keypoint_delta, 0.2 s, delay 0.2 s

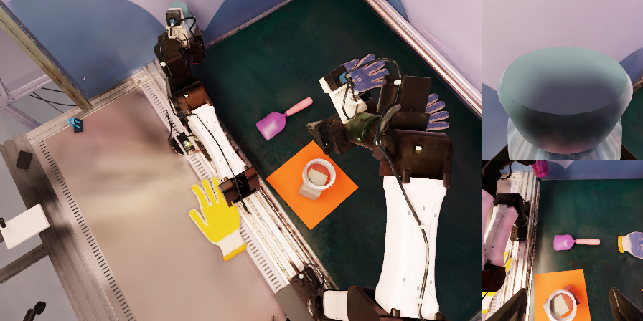R 183 578 272, -35 75 57, 83 -3 55, 86. L -157 689 585, -2 17 99, 100 -2 2, 71. Camera 898, 0 96 29, 100 0 0

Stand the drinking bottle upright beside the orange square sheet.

R496496508485491475459499494 L526505503553503467585501513
